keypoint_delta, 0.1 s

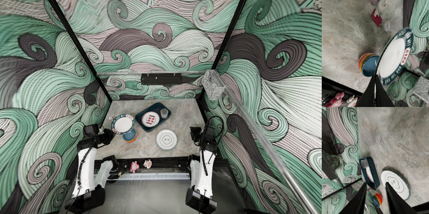R 234 692 350, -20 63 75, 16 77 -61, 41. L -369 699 324, 21 77 60, 33 -64 70, 4. Camera 894, -1 76 65, 100 1 0

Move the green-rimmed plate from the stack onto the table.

R500500500499497503501504497 L479510481519503488522497494
